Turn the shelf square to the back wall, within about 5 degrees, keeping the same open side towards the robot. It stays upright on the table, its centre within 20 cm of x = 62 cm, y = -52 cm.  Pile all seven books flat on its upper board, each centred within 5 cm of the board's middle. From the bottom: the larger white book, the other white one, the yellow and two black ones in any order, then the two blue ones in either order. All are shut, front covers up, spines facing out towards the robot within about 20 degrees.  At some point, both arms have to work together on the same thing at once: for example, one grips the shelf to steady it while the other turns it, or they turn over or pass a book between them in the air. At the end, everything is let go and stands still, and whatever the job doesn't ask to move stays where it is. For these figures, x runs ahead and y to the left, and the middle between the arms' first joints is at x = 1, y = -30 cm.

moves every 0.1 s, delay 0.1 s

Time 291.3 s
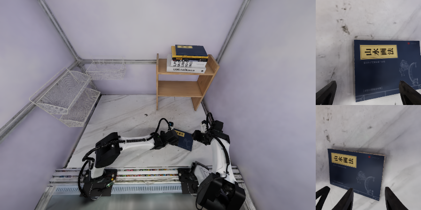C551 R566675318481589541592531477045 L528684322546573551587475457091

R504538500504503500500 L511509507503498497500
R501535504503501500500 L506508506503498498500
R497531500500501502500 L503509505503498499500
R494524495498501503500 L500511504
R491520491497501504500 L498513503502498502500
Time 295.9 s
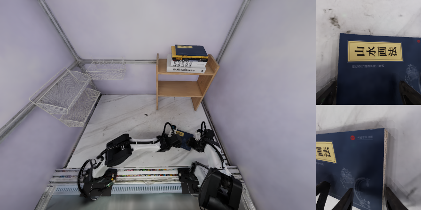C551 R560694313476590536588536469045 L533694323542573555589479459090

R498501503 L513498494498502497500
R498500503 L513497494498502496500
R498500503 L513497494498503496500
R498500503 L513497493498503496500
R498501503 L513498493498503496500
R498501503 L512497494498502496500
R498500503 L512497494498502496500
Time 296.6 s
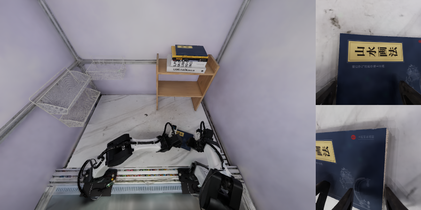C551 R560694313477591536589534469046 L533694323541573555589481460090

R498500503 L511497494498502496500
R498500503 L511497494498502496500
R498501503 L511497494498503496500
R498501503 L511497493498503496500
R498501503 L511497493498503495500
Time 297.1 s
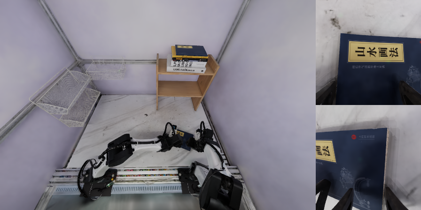C551 R560694313477591536589534469046 L534694323540573556590481460090

R498500503 L511497493498503495500
R498500503 L511497493498503495500
R498500503 L511497493498503496500
R498501503 L511497493498503495500
R499500506502501500500 L511496494498503495500
R500499510503503500500 L511495495499503495500
R497497519504504499500 L507494500499503494500
R494495527505504499500 L503493505499502494500
R487494535507502500500 L496493512499501494500
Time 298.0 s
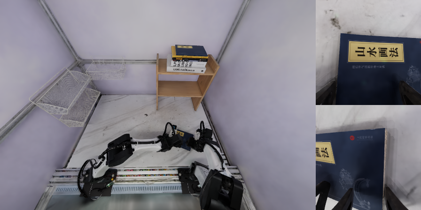C551 R560694314480591535588532466046 L534694324540573556590481460090

R480492543508500502500 L489493517499500494500
R474492546509497504500 L483494519498500495500
R500500500500500500500 L500500500500500500500
R500500500500500500500 L500500500500500500500
R508502489 L504500495
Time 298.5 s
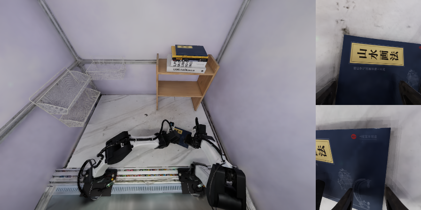C551 R557694318482593532589529466046 L532693329542571557590478462090

R508502490 L500500497
R511502489 L499500498
R510502490 L498500498
R508503493499498497500 L497500499
R506503495499498496500 L495500501
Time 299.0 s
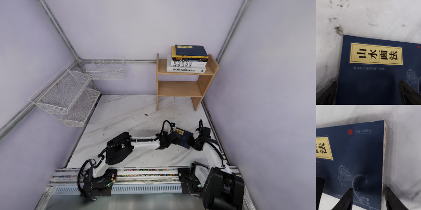C551 R559694315480592534588532465046 L533693328544570556589476461090

R506503496499499496500 L495500501
R506503496499500496500 L495501501
R506503497498500497500 L495501501
R506503497498501497500 L495501501
R505502497498501497500 L495501501
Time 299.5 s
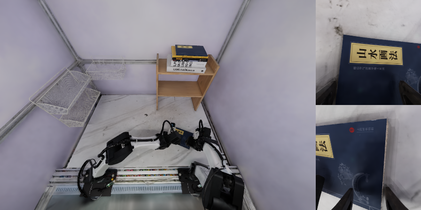C551 R559694315479592534589532467046 L533693328544570556589476461090

R505501498499501497500 L495501500
R504502498499501497500 L496501500
R504502498498501497500 L496501500
R504502498498501497500 L496501500
R504502498498502498500 L496501499
R504502499498503498500 L496502499499499502500
R502501500498503497500 L497501498
R501501502499504497500 L499501497499499503500
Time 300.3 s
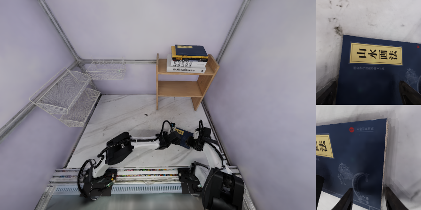C551 R559694315479592534589532467046 L533693328544570556589476461090

R500501502499503497500 L502501497
R498501503499502498500 L505500496
R496501502 L507500497
R495501501499500500500 L508499499501499499500
R496499500 L509497501
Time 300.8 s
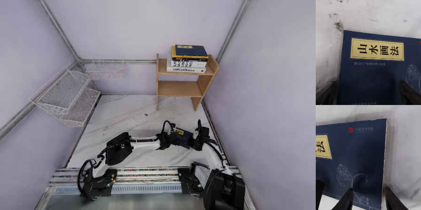C551 R559694315484593533590528465046 L532694326541573555589478461090

R496498499499500502500 L509496502
R496497499 L509495502
R496496499 L509493502
R496494501 L510492502502499497500
R497493502500500502500 L510491503502499497500
R497493504 L510491503502499497500
R497493506 L510491503502499496500
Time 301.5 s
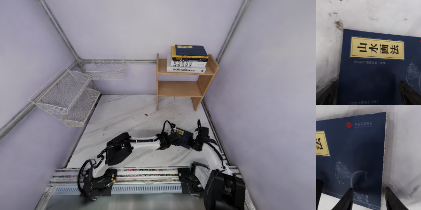C551 R559694313484594531590527465046 L532694326541573554590479461090

R497493507 L511491504502499496500
R497493507 L511490504502499496500
R498493507 L511491504502499496500
R498493508503500501500 L511490504503499496500
R498494509504500501500 L510491505503499496500
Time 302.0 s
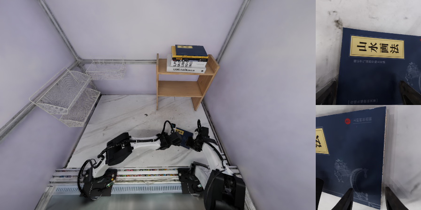C551 R559694313483594529589527464046 L533694325540574554590479461090

R499493510505500500500 L508491505503499496500
R500494511505500500500 L507491505503499496500
R500494510505500500500 L506491504502500496500
R500494510505500500500 L506491503502500496500
R500494510505499500500 L506491503502500496500
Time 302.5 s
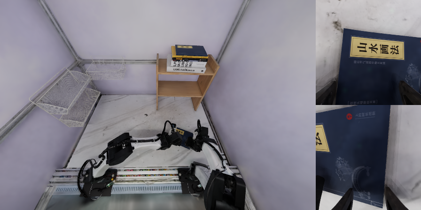C551 R558694312483594528589527463046 L533694326540573554590479461090

R500494509505499500500 L506492503502500497500
R500494509505499500500 L505493502501500497500
R500494509504499500500 L505494500
R500495509504499500500 L504496499
R500496508504499500500 L504497499
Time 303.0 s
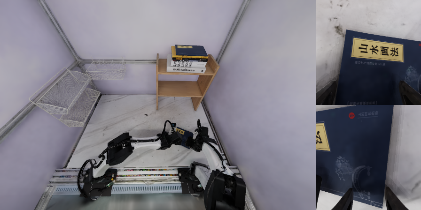C551 R558694313483594529589527463046 L534692327541572557590479462090

R500497505 L504497497
R499498503 L504498497
R499499502 L504498496
R499499501 L504498496
L503498497
L503498497
L503499497
L503498497
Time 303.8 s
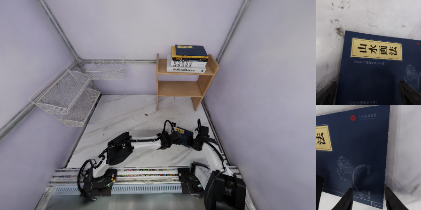C551 R559693314484593532589528464046 L534692328541571557590479463090

L503498497
L503499497
L503499497
R498500500 L502499497
R498500500 L502499498
R498500500 L502499498
R498500500 L502499498
R498500500 L502499498
L502499498
L502499498
L502499498
L502499498
L502499498
R498500504500501501500 L501499500
R497499508501502501500 L500498502500500498500
R494498513 L496497505
R491497518503501500500 L492497508500499498500
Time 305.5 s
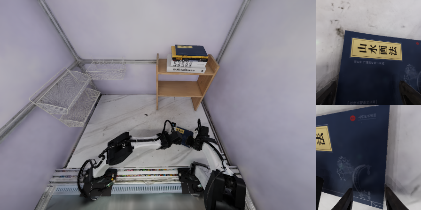C551 R559693315484593532589528464046 L534692328541571557590478463091

R487496523503500500500 L487497511500498498500
R485495527504500500500 L484496511501498497500
R483494532505499499500 L481493514501498496500
R481493536506498499500 L479490516501497496500
R479493538506497499500 L477490518501497496500
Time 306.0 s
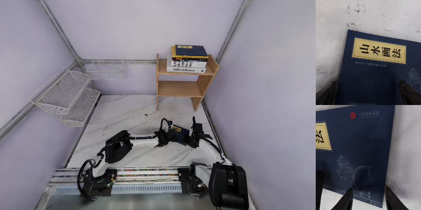C551 R552694319481594528590528467046 L527694334537572559592479467091

R477493539506496499500 L476490519501496496500
R475493540506495498500 L474491520501496497500
R473494540506495498500 L472491521501496497500
R472495540505494498500 L471491523501496497500
R470495540505493499500 L470491523501495497500
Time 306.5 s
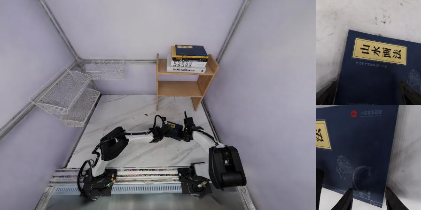C551 R540694330478594525593528475046 L515693343532572561595479475091

R470496539505493499500 L470492524502495497500
R470496539505493498500 L469492523502495497500
R470496537505493498500 L469492523502495497500
R469497537504493498500 L469492523502495498500
R470497535504493498500 L471493522501496498500
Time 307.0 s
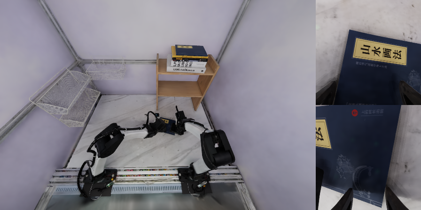C551 R529694341476595522595528484046 L502693352527572564596479484091

R471497534504493498500 L471494521501497499500
R474498533503494498500 L475495520
R476498532503494498500 L477496520500499500500
R481498532503495498500 L482496521
R484498531504496498500 L486497522
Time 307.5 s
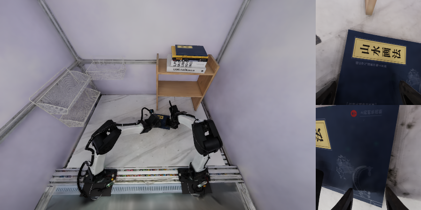C551 R521694352474595520595528489046 L493693361523572565597478489091

R489498529504497498500 L491496522501500500500
R491498528504497499500 L495498523
R494498524504498499500 L497503518500500501500
R495498521505498499500 L498508512499500501500
R495498515505498499500 L498513503497500502500
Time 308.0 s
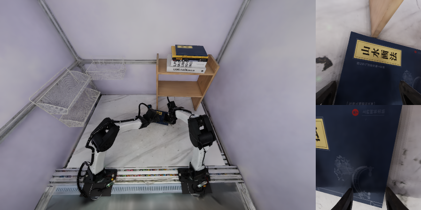C551 R518694361474594521595528489046 L491688370524569568597476491091

R495498511505497499500 L497514499497501502500
R495498510505497499500 L497515498497501503500
R495498510505497499500 L497515497497501503500
R495498510505497499500 L497514498497501503500
R495498510505497499500 L497515498497501503500
R495498510504497499500 L497513498497501502500
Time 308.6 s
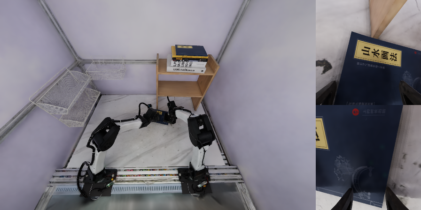C551 R518694362474594521595528490046 L491689371523569568597476491091

R495497509504498499500 L497510497497501502500
R496497507504499499500 L499505497
R497498504503499499500 L500502497
R498499502 L501501497
R498499501 L502501498
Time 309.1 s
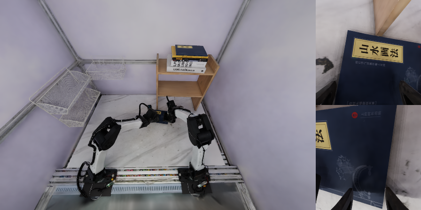C551 R518694364475594523596528493046 L490692371522571567597478492091

R499499501 L502500499
L502499499
L502499499
L502499500
L502499500
L502499500
L502499500
L502499500
L502499500
R499499500501500501500 L503499501501501498500
R499500500502500502500 L503498501
R502502496 L502500501
R506504490501499501500 L501501501502502498500
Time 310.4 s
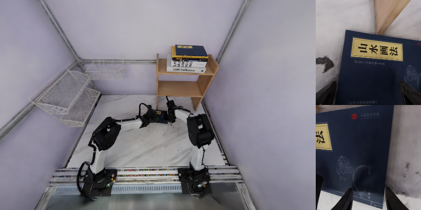C551 R517694365475594525596527494046 L489692371522572566597478491091

R513505482497499500500 L496503499501502499500
R520503477494499500500 L489505498500501499500
R526495476493503499500 L484499493498502502500
R530487476493507499500 L478492491498502505500
R531472494504520500500 L478486485497511510500
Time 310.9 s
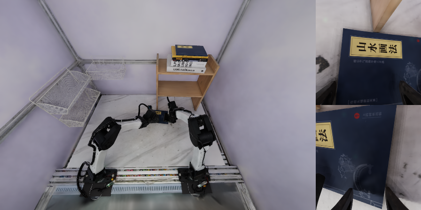C551 R519693364473592527596529497046 L491693369527572564596476486091

R532461512514533501500 L478481483499519515500
R528459519525550509500 L483483486503534521500
R523460523533562517500 L488490488506546524500
R518469503533564527500 L488497491508551525500
R524475491532565534500 L481502497511550525500
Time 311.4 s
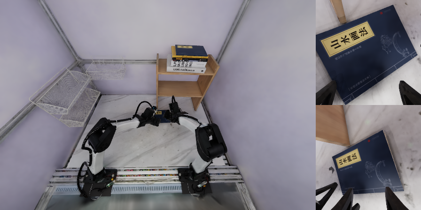C551 R517678368474576560585548477046 L496689361546576547583483446091

R530480487529562540500 L475504502513547523500
R529480490528558544500 L471509503514546521500
R527481490525551547500 L471513501515545519500
R528484487523547548500 L472516499515545517500
R530498480516539542500 L472516499516542514500
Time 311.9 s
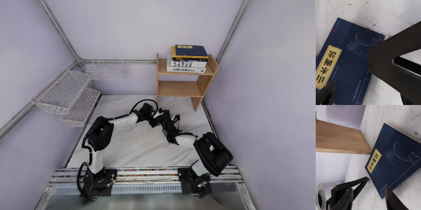C551 R510671359480541589533588467046 L500683359563574525531506405091

R531511475511533535500 L472514502517539512500
R533528478503524517500 L469514510514526510500
R534540483497517501500 L469516517511515510500
R537545491493514491500 L467524522505500510500
R539548493491512485500 L466531525500489511500
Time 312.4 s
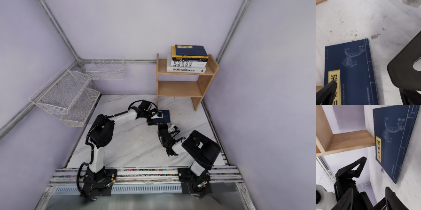C551 R506675349480526595497596473046 L501681360571569509487526404091

R540541495491513484500 L466534521497486512500
R541536495491513485500 L467534519497486512500
R540528496492513486500 L466533517497486512500
R540527496493513486500 L465533516497486512500
R540527496493513486500 L464534514496487513500
